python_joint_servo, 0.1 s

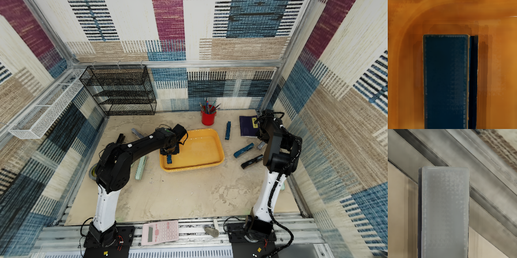R joints -18 130 102 -45 19 28, 459 -514 29, 15 -40 -90, -76 -63 15, 27. L joints -37 125 98 -54 -19 -41, 397 78 37, 30 18 -94, 12 -98 -15, 31. Camera -50 -65 794, 63 0 -78, -2 -100 -1
right.servo_j([-0.318, 2.260, 1.782, -0.788, 0.335, 0.484])
right.gripper.move(0.027)
left.servo_j([-0.647, 2.186, 1.714, -0.938, -0.336, -0.712])
left.gripper.move(0.031)

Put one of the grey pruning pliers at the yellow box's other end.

right.servo_j([-0.317, 2.253, 1.799, -0.812, 0.336, 0.486])
right.gripper.move(0.000)
left.servo_j([-0.647, 2.190, 1.739, -0.962, -0.336, -0.711])
left.gripper.move(0.040)
